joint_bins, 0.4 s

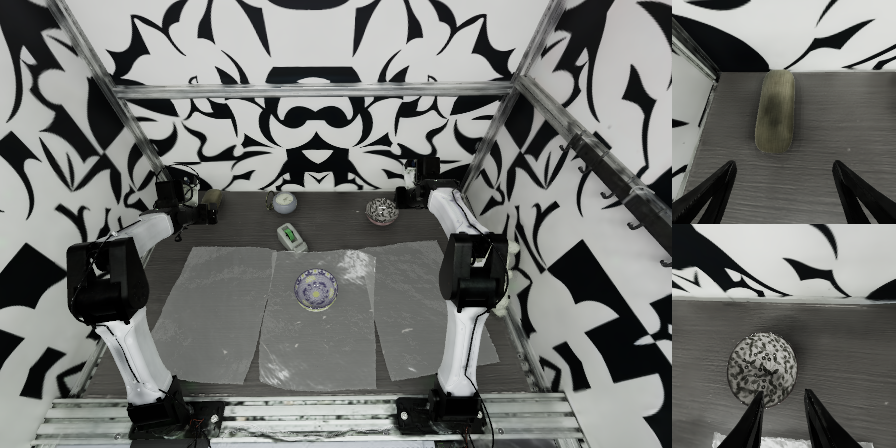R joints 0 127 110 -36 -11 -1, 580 -283 131, 61 18 -77, 11 -98 -14, 35. L joints 9 121 89 -10 1 7, 568 385 94, 72 8 -69, 4 -100 -7, 88. Camera -55 -56 800, 62 -1 -78, -1 -100 0

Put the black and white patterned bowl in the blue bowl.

125 139 146 120 128 133 102 128 128 128 128 128 128 255
